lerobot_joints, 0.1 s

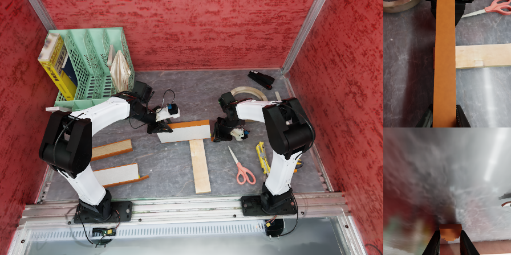R joints 20 107 60 -35 -20 117, 300 -138 15, 1 35 -94, -100 8 2, 20. L joints -23 99 66 -35 39 58, 302 60 113, 1 -68 -73, -100 -2 1, 22. Camera -164 -1 848, 53 -3 -85, -4 -100 1
{"right_j1.pos": 20.4, "right_j2.pos": 106.8, "right_j3.pos": 60.0, "right_j4.pos": -35.2, "right_j5.pos": -20.0, "right_j6.pos": 116.8, "right_grip.pos": 22, "left_j1.pos": -22.8, "left_j2.pos": 99.3, "left_j3.pos": 65.9, "left_j4.pos": -35.4, "left_j5.pos": 38.9, "left_j6.pos": 57.7, "left_grip.pos": 24}

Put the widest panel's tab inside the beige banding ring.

{"right_j1.pos": 16.5, "right_j2.pos": 101.4, "right_j3.pos": 66.7, "right_j4.pos": -49.5, "right_j5.pos": -19.7, "right_j6.pos": 111.0, "right_grip.pos": 19, "left_j1.pos": -22.8, "left_j2.pos": 99.3, "left_j3.pos": 65.9, "left_j4.pos": -35.4, "left_j5.pos": 38.9, "left_j6.pos": 57.7, "left_grip.pos": 0}
